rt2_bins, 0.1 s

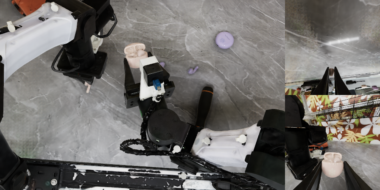R 259 29 167, 94 35 -3, 35 -93 -8, 49. L 250 156 50, -20 0 -98, -17 -98 4, 14. Camera -6 5 803, 29 2 -96, 6 -100 0

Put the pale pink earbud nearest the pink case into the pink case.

0 128 127 128 129 129 129 239 130 124 139 120 117 125 232
